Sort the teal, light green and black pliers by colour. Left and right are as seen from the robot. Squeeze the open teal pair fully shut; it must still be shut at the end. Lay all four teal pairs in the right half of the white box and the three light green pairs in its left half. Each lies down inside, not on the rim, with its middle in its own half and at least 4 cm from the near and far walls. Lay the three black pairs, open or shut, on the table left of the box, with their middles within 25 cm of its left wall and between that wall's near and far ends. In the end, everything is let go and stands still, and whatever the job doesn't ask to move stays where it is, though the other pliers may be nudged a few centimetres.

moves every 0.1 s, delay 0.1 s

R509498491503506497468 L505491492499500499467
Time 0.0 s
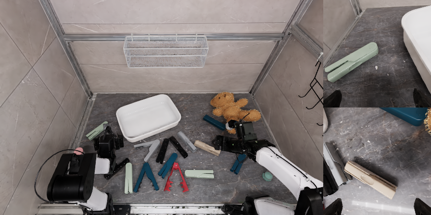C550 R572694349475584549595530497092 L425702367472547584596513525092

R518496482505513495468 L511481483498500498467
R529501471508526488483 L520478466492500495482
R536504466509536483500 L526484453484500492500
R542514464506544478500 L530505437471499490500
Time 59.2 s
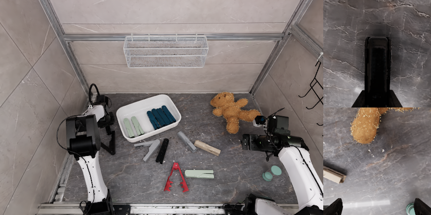C550 R602679343504588548599501490091 L414714393483595527590504543026

L504499511506502497490
L504499510506501497490
L503498509504501497490
L502498506503501498490
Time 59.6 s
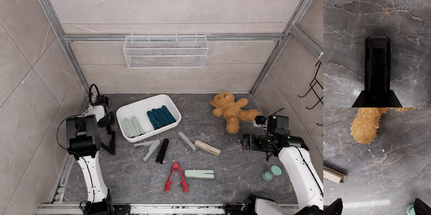C550 R602679343504588548599501490091 L415714394484594530591501542026

L500498505
L499498503
L498499501
L498499500
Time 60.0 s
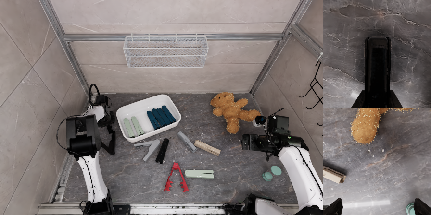C550 R602679343504588548599501490091 L415714396486594532591499541026

hold
hold
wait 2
L500499500500499500514
L500499500500499500514
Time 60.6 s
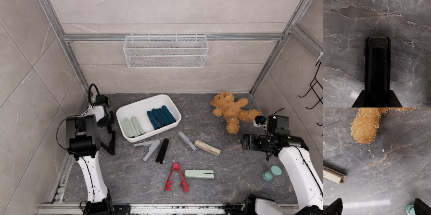C550 R602679343504588548599501490091 L415714396486594533591499541027

L500499500500499500510
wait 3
L500482500502500501500
L501465499503500501500
L509443493503503501521
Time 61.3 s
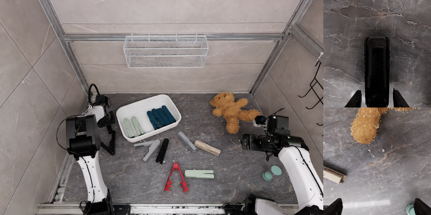C550 R602679343504588548599501490091 L415714395486594532591499541038

L516423488504506501521
L533421478504513501511
L551431468502520501500
L569459456499528501500
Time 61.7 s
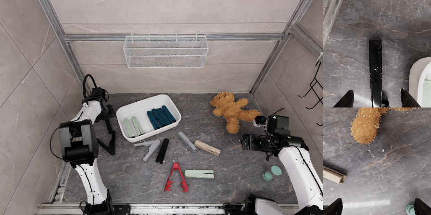C550 R602679343504588548599501490091 L419692393486591539593498537059

L578486448496532500500
L579504444495536500500
L578507448497539500500
L577504452500542500500
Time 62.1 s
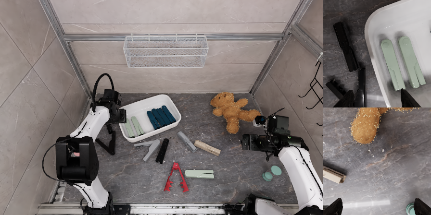C550 R602679343504588548599501490091 L442685379498592540600499507059

L578499455503544500500
L579498457504545499500
L579499457504546498500
L578504456504547497500
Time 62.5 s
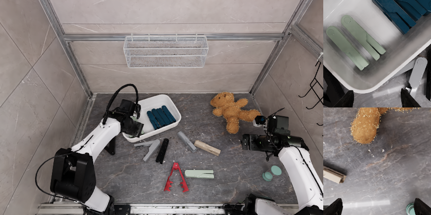C550 R602679343504588548599501490091 L466686364514592537593500464059

L577507455503547497500
L577516454501547497500
L577523454500546497500
L577526453499544497500
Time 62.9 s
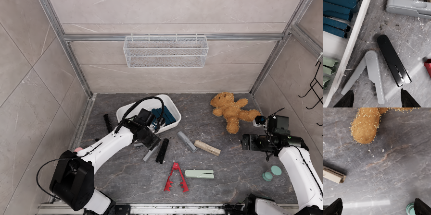C550 R602679343504588548599501490091 L490688351531591528566500425059

L576528452498542498500
L576523452499539497500
L577517454500536495500
L578513458501531494500
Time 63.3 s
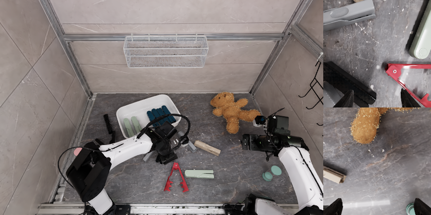C550 R602679343504588548599501490091 L510697337537592511534498406059

L576513460501527493500
L562509467501520494500
L548505473501515494500
L529500485501509494500
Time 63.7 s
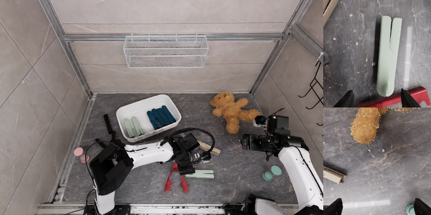C550 R602679343504588548599501490091 L534703323541591500504498400059

L517498492500505495500
L510499495499504497500
L507500495499503498500
L507500494499503498500
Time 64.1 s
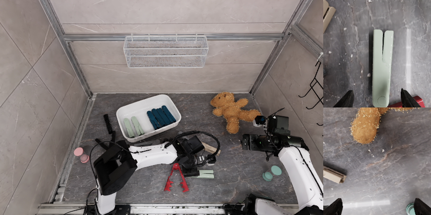C550 R602679343504588548599501490091 L538702322543590500501500400059

L506501494498503498500
L505501494498503498500
L504501495499503499500
L503500497
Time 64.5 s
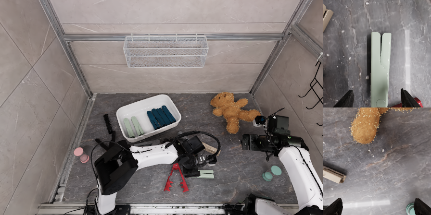C550 R602679343504588548599501490091 L539703321544590498499498400059

L502499499
hold
hold
hold
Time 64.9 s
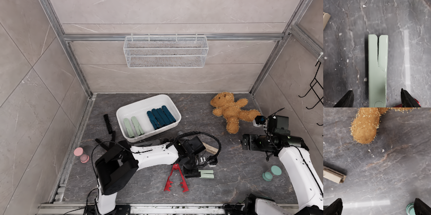C550 R602679343504588548599501490091 L540702320545589497498498400059

hold
L507514500499501501500
L514527499
L514533498
L509531497
L505521499
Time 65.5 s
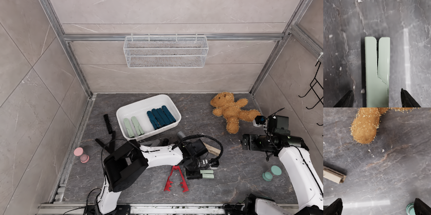C550 R602679343504588548599501490091 L543710320543590496496497400059

L502518500
L499515498
L498512497500500500500
L497508496
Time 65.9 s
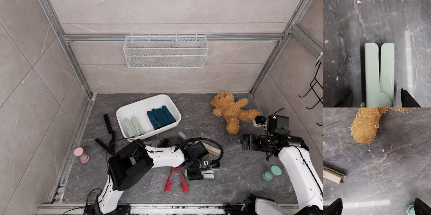C550 R602679343504588548599501490091 L546714321545589497496499400059

L496506496
L494507496
L494507495
L493507495
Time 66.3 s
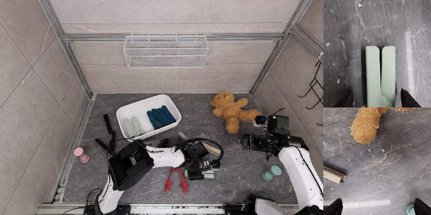C550 R602679343504588548599501490091 L547714321547588497495499400059

L493507495
L494506496
L497502498
hold
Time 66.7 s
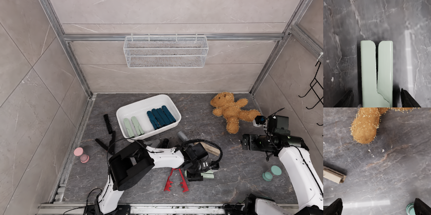C550 R602679343504588548599501490091 L545715320545589496495499400059

hold
hold
L499500500500499500460
L499499500500499500460
L500499501500499500473
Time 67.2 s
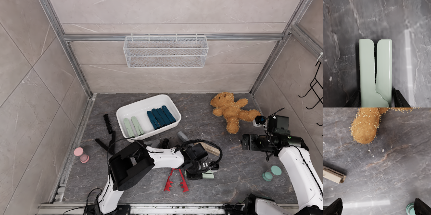C550 R602679343504588548599501490091 L545716320545589496495498400035

L500499501500499500485
L500499501500499500485
L500499501500500500485
L501482501501500499490
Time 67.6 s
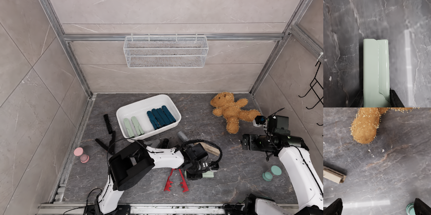C550 R602679343504588548599501490091 L545716320545589496496498400030

L502464502502500497490
L497441507502495497490
L494419513502490496490
L478421534502478496490
L459437550501469498490
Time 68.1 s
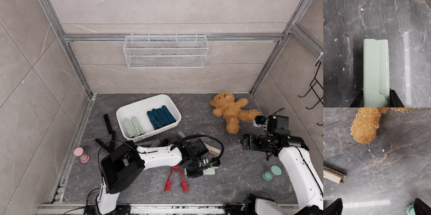C550 R602679343504588548599501490091 L544702320547588499500499400030

L439461564499457502490
L432476569498450504490
L433482563498447503490
L436482560498445502490
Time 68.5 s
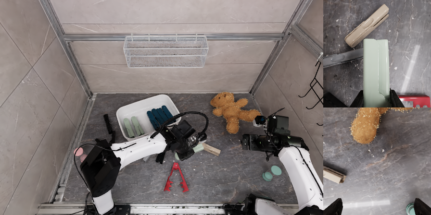C550 R602679343504588548599501490091 L528688339545587518540499408030

L438486559499443502490
L439490561499442503490
L439488564500441502490
L439489567501441501490
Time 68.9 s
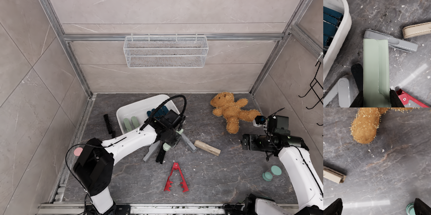C550 R602679343504588548599501490091 L510686356528589535582497442030

L434495568501441502490
L430499567500442503490
L428500567500446503490
L426501566501449503490
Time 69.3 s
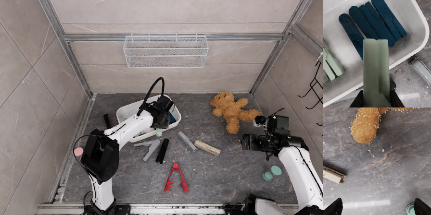C550 R602679343504588548599501490091 L493684378505589544600497496030

L435527553500460504490
L444552540498469505490
L464570520497481505490
L480574511499489504490
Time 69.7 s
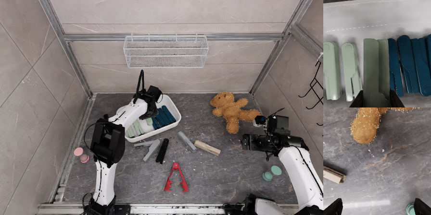C550 R602679343504588548599501490091 L475693394486590541593498535030

L490559506502495503490
L494541510505497502490
L496519515507497501490
L496507516508497501490
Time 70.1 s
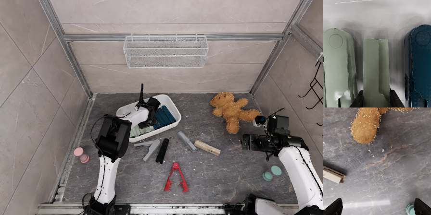C550 R602679343504588548599501490091 L472713393483592536592501540030

L495503512506498502490
L493503507503498503490
L492503504502498504490
L491503504501498504490
